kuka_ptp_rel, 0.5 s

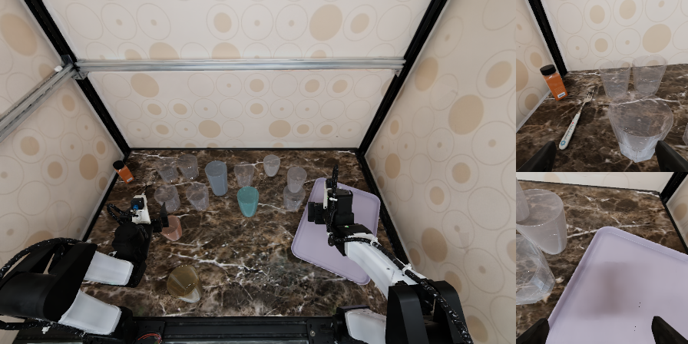R joints 5 74 35 -1 11 1, 361 -307 107, 76 -11 -64, -6 -99 10, 93. L joints -4 92 11 72 -14 6, 361 315 108, 97 16 -16, 14 -98 -14, 93. Camera -61 -58 798, 64 -1 -77, -1 -100 1

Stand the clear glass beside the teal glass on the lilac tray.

R: PTP_REL {A1 2.55, A2 10.24, A3 22.41, A4 -21.92, A5 -5.92, A6 -1.58}
